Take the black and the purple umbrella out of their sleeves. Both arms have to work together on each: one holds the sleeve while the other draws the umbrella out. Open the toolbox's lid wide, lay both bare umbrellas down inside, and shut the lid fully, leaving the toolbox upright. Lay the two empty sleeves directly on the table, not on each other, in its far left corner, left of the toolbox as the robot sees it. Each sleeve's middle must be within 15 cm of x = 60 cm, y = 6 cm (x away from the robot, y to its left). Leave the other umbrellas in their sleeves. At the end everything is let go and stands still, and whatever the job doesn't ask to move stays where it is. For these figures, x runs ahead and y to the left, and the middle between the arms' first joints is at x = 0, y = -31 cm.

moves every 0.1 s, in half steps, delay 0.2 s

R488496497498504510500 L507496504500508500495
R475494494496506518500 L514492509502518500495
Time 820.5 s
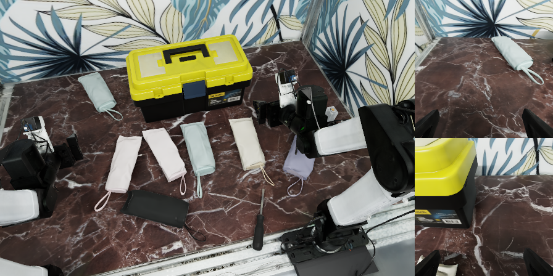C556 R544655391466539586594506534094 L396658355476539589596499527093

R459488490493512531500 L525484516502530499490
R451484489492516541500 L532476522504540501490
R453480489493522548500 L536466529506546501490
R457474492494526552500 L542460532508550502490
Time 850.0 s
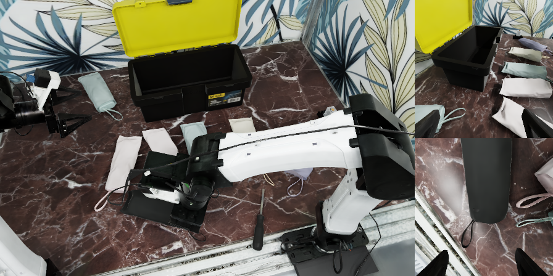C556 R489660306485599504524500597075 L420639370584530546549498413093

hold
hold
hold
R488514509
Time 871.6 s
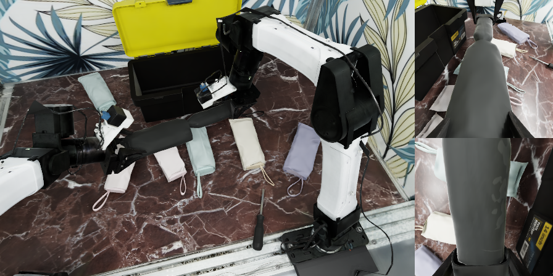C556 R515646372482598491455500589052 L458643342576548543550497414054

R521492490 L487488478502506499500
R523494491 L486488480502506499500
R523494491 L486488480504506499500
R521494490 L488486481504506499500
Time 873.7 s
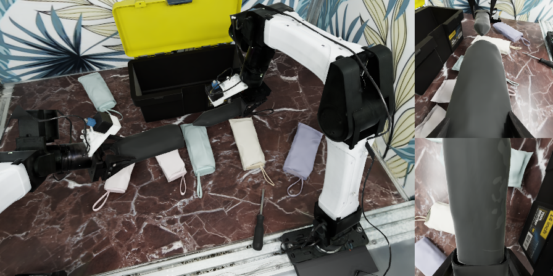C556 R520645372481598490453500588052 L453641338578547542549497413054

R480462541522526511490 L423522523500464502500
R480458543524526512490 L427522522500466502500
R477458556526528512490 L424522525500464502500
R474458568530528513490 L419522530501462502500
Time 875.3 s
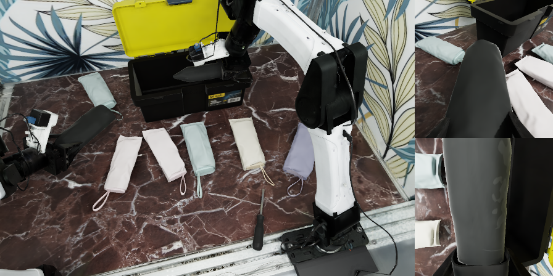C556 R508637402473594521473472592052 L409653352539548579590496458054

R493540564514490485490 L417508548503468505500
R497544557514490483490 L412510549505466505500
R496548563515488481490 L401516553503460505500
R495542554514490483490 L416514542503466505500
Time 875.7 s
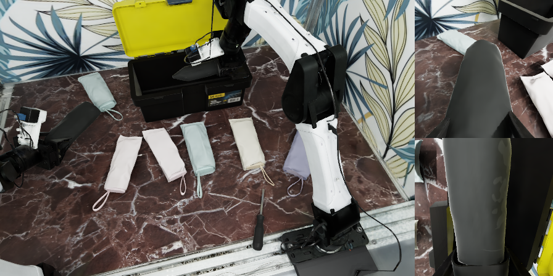C556 R506642409476594523466470589052 L399656357529549582595495470054

R497544549512492484490 L414510543503466505500
R499546541512494484490 L409508546505464505500
R498552545512496484490 L397514552503460505500
R496552542511498486490 L415514540503466505500
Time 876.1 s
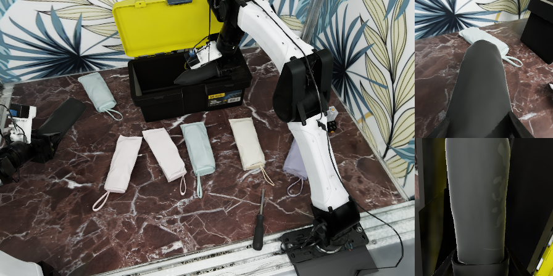C556 R506647413480595523459470586052 L388659363517549585598496483054

R497558547511500488490 L415516540503464505500
R496558544511504490490 L410516543503464505500
R494558544510504492490 L400520550503460505500
R496558544510506492490 L415516540503466505500
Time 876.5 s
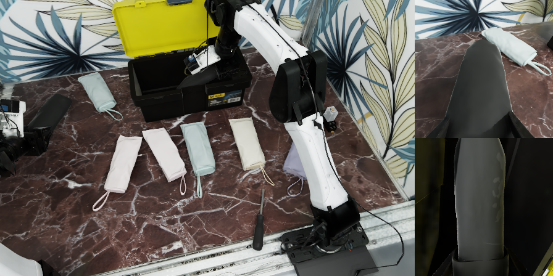C556 R506650414483596524456471585052 L378662368505550586600496496054

R493566546510510494490 L425520546503466503500
R493574546511512496490 L431526556503466503500
R493580546511516496490 L428534571503464503500
R495570540509516496490 L442528554501470502500
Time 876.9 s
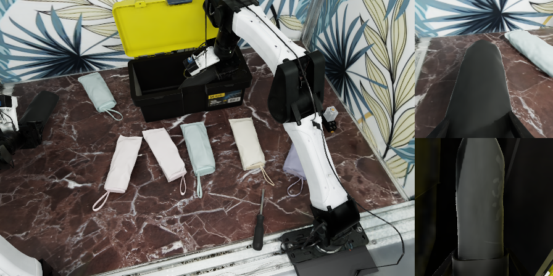C556 R505653416485595526457470585052 L368665375494550586600497509054

R494552542511520498490 L459528554501474502500
R496540542515522499490 L467524552503476505500
R499538541515522497490 L469528554503476505500
R499538539513522497490 L474530547501478502500
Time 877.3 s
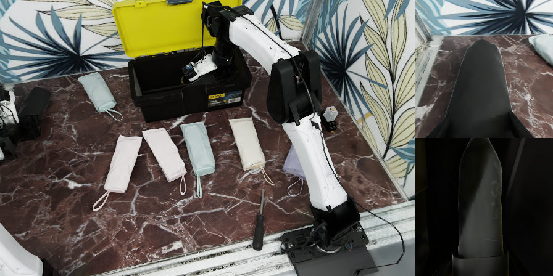C556 R505660417486596526461471587052 L361669383485550585598498519054

R497524540515518497490 L475526537501480502500
R495522538515516497490 L475516527503484503500
R494526536515516497490 L479520520503486503500
R495532532513516497490 L484524515501488502500
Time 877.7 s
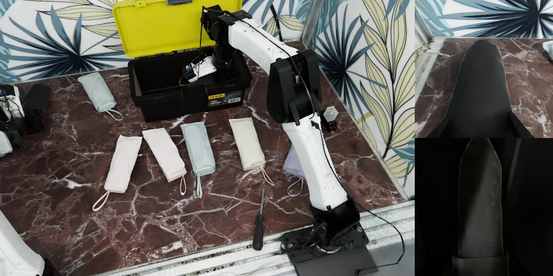C556 R505663418488595528467470589052 L359672389480550584597498524054

R495534532513516497490 L486528517501490502500
R494530534513516497490 L488526518503490503500
R496530534513516497490 L487524520503490503500
R497534532513516497490 L490522518503490503500
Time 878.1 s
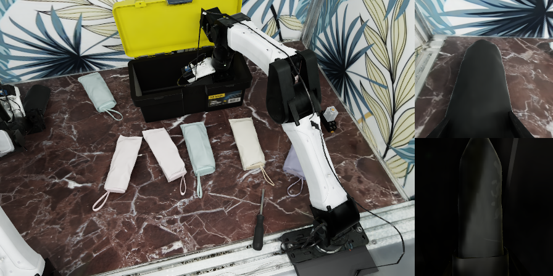C556 R505664419489595529471469591052 L358675390479551584597498525054

R497534530513514497490 L491522514503492503500
R499532529512512494490 L491520510501492502500
R500526527510508494490 L492520506501492502500
R498522524510508494490 L492520506500492502500
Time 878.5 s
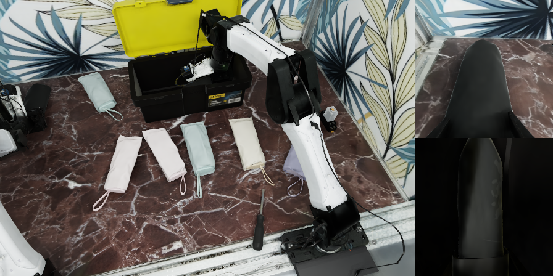C556 R505666420489595530475468591052 L358675392479550584597498525054

R498522524510508494490 L492518506500492500500
R500522525510508494490 L492518506500492500500
R500522525510506494490 L495518503500492500500
R501520521507504496490 L497516497498494500500
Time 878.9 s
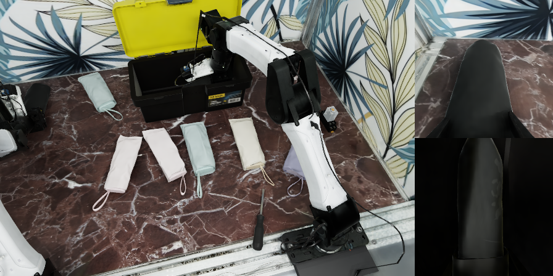C556 R504666421490594532476466591052 L357675393477548585596498527054

R503516515505504495490 L499516496
R504510507 L499514494
R503506503 L499514494
R504504501 L499512494
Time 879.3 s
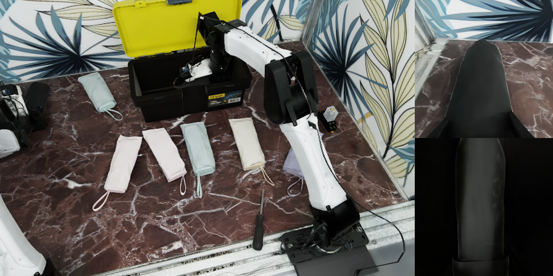C556 R504668423492593535477464591052 L357676394476548585596499528054

L499512494
L499512494
L501512494
L501510494
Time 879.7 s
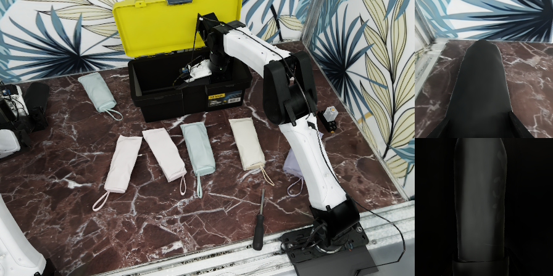C556 R504669423492593535477464590052 L357676393475548584596499529054

L501510494
L501510494
L503510495
L503510495
L501510494
L501510494
L503510497
L503510497
L503510497
L503508497
L503508497
L503508497
L501508496
L503508497
L503506497
L503506497
L501506496
L500504498
L502504499
L502504499
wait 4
R500500498500498500514 L502502500500500500540
R500500498500500500508 L502502500500500500540
R500500498500500500507 L498486508506502501524
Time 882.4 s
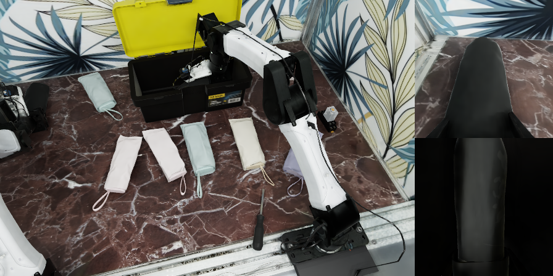C556 R504669423493593535477464590057 L358678392477551583596498528081

R497500497 L489488504
R495500497 L489488504
R493498496 L489488504
R492494500 L489488504
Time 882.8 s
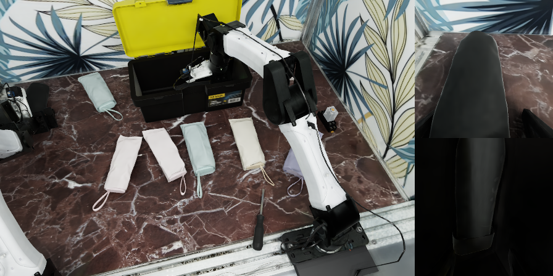C556 R505669423495593535477465591060 L359678393477551583596499527093

R495478497499490504500 L488480491
R495462495497480503500 L487472478
R496442491496468501500 L498452456
R492420490495460503500 L512432439
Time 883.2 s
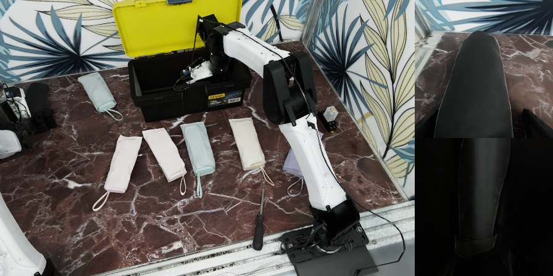C556 R505670422494594534474466590060 L358678392477550583596498528093

R497410485497464503500 L523408427
R506420473494470501500 L527382430507502506500
R513420454488484506500 L529352437514504509500
R509434461490490508500 L519356474522506513500
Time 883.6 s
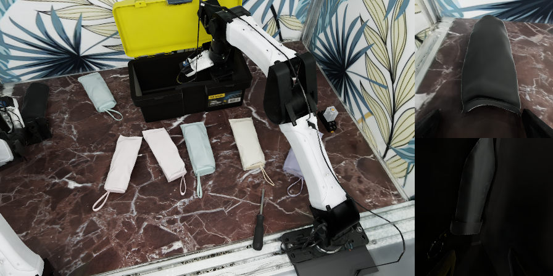C556 R504657422487594533460465585060 L360678376476558578595496532093

R510406459494498517500 L518346477525508516500
R514390450496512524500 L516368483522508513500
R517374438497524530500 L522384474518510512500
R513388444499524529500 L516390492520510513500
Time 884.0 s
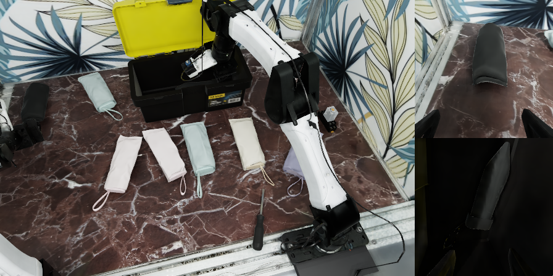C556 R506651414484596525460471587060 L362665366475558578594495534093

R513408444501532529500 L513408507519510515500
R516436440499540529500 L510422517519510515500
R515456452499534522500 L508428518519510515500
R514454456503538521507 L508426520521510515500
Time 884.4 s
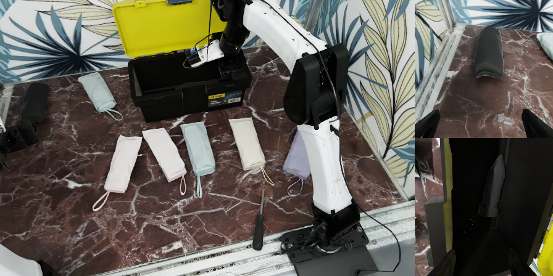C556 R510642402481595523476472593060 L363661364475558578594495534093

R516456457508544520507 L507424522521510517500
R516464459506536518505 L505422524521510517500
R522462458507542516505 L503424523521510517500
R522462458509546514505 L503438521517508514500
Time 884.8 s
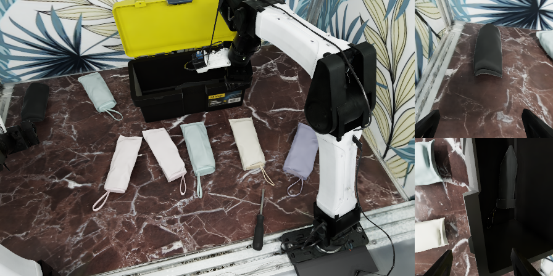C556 R515642394481595523492475596067 L364660364476557578594495533093

R534474444507552514505 L502460517512504509500
R536474443507556514500 L500482510507502506500
R536476451507558514500 L499494506
R534480459507560514500 L501498504
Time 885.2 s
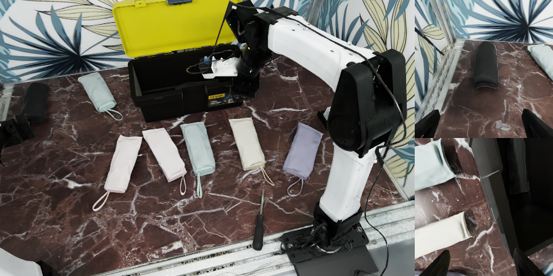C556 R520642384484595526514476596073 L363652366475550583595499530093

R533488465505560514500
R532492467505560514500
R532492470506560512500 L500504500
R531492472506560512500 L498504500
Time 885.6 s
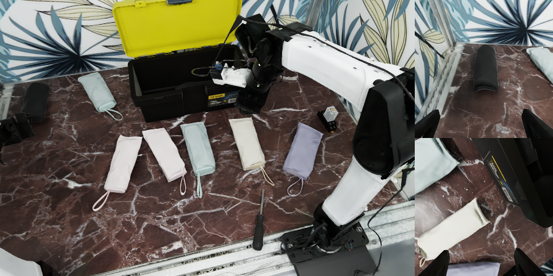C556 R526644375488595527540479589073 L363651366475549584596499529093

R529492474506560512500 L498504500
R531494474506560512500 L498504500
R531496474506560512500 L498504500
R531496474506560512500 L498504500
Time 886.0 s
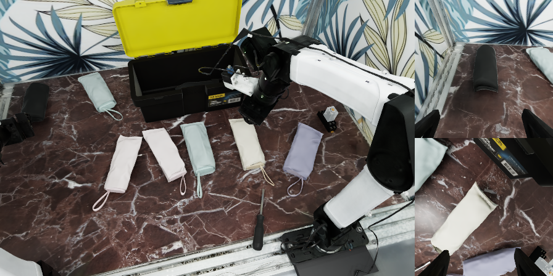C556 R533647368494596527565483574073 L363651366475549584596499529093

R531496474506560512500 L498504500
R531498474506560512500
R533500473506560512500
R533500473504560511500
